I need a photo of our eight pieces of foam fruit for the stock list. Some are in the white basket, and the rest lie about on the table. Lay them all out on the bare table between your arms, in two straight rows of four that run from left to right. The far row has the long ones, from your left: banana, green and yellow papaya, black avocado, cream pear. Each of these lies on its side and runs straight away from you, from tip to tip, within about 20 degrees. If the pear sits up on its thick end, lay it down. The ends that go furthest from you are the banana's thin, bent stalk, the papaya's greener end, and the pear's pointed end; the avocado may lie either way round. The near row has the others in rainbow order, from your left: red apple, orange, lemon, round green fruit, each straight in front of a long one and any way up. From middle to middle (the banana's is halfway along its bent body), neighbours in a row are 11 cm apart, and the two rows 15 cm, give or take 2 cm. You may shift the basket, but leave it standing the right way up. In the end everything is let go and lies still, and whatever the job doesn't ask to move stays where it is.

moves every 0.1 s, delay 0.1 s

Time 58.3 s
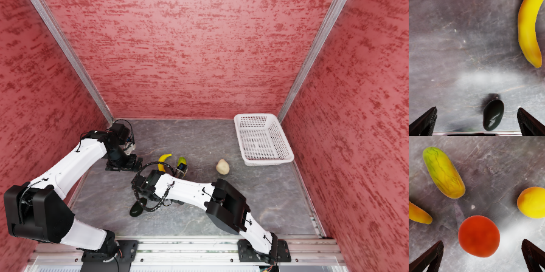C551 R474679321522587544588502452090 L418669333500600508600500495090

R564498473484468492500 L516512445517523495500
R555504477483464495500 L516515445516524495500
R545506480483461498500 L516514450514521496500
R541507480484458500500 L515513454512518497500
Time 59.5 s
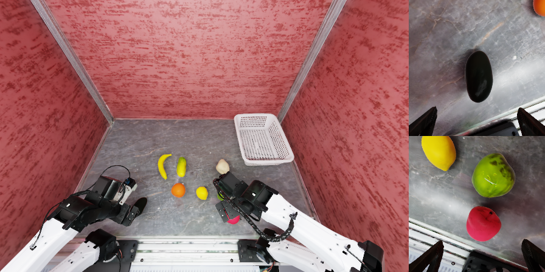C551 R532672298493598520587496549090 L424678297513595528592499460090

R507508488495483500500
R500507493495489500500
R497507497496494500500 L501499501
R496506499497496501500 L501499501
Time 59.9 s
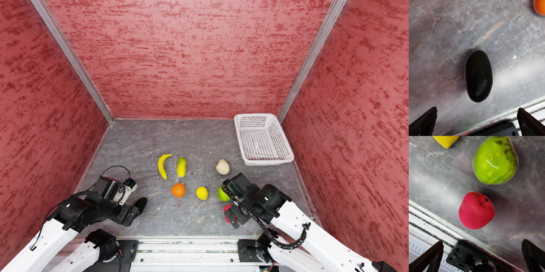C551 R537673295491598517579497562090 L424678297513595528592499460090

R495506500497498501500
R495506500497498501500
R496505501
R496503502
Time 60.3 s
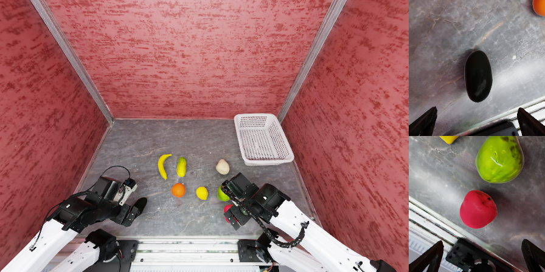C551 R537674294491599514577498564090 L425678297513595528592499460090

R497501502
R498500502
hold
hold
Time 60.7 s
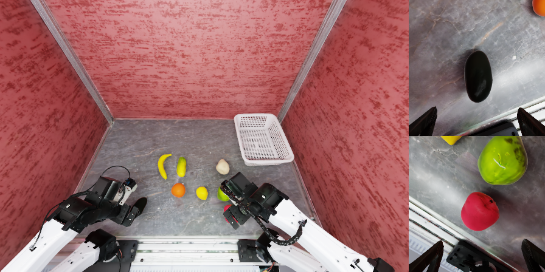C551 R536674294490599514577499564090 L425678297513595528592499460090

hold
hold
L503507503
L505514506
L506527510501499500500
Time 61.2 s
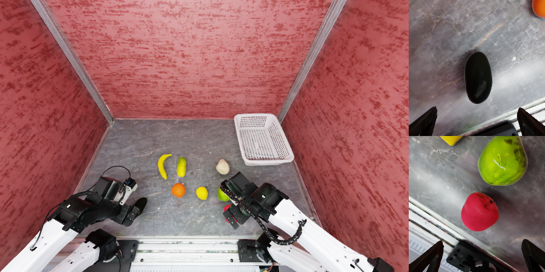C551 R536674295490599514577499564090 L425679298513595529592499460090

L507536514502497500500
L507535516503497500500
L507529519504498499500
L507519520505498498500
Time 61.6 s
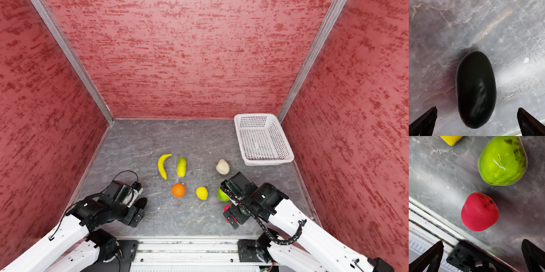C551 R536674295490599514577499564090 L426691299511596526592500461090

L506513518505499498500
L505507514504499498495
L503504511503499499495
L501501507502499499494
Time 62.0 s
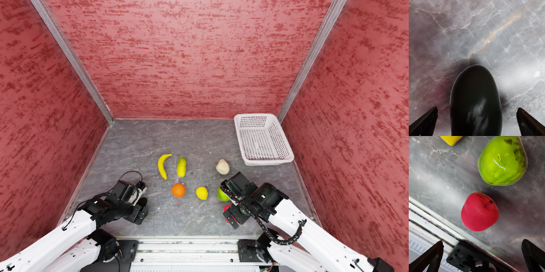C551 R536674295490599514577499564090 L428696302512595528592500461087

L500501504501499500494
L499501502500499500494
L499502501500499500494
L498502500500499500494
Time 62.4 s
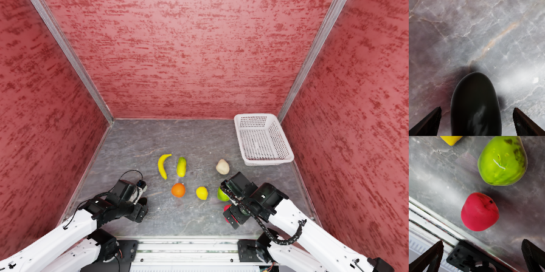C551 R536674295490599514577499564090 L428696304513595530592500461079

L499501499499500500494
L499500500499500500494
L499500500500500500494
L499499500500500500494
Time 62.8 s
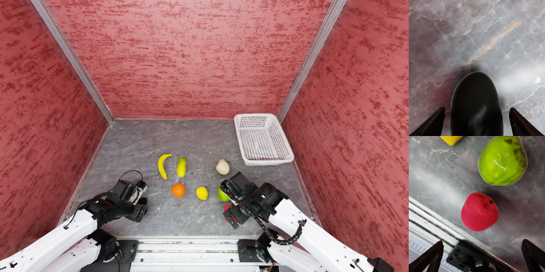C551 R536674295490599514577499564090 L428697303512595529592500462070

L500499500500500500494
L500499500500500500494
L500499500500500500494
L500499500500500500494
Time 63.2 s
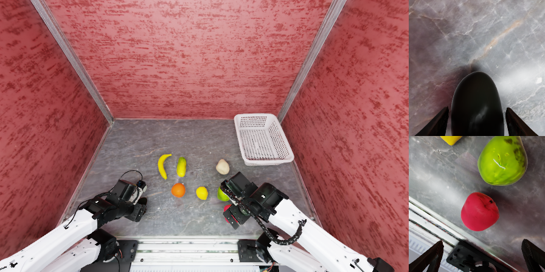C551 R536674294490599513577499564090 L428697303512595529592500462062

L500499500500500500494
L500499500500500500494
L500499500500500500494
L500499500500500500494
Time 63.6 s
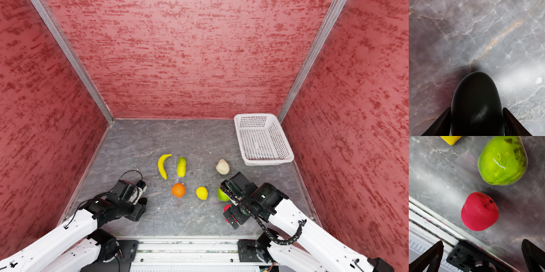C551 R536674294490599513577499564090 L428697303512595529592500462053

L500499500500500500494
L500499500500500500494
L500499500500500500494
L500499501500500500494
